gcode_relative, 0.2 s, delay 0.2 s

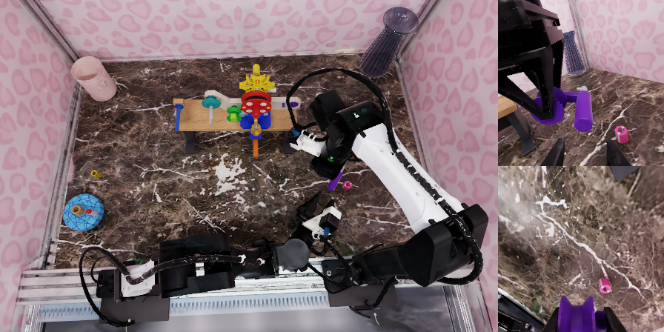R 258 -208 153, 0 0 -100, 81 -58 0, 35. L 179 -203 136, 81 -58 0, -56 -78 -27, 34. Camera 5 -2 879, 34 -1 -94, -4 -100 0

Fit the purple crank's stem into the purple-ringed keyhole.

T1 G91 G1 X0.0 Y0.0 Z0.0 A0.0 B0.0 C0.0 S20.9
T2 G91 G1 X8.7 Y-6.0 Z1.3 A0.2 B0.7 C0.0 S34.4
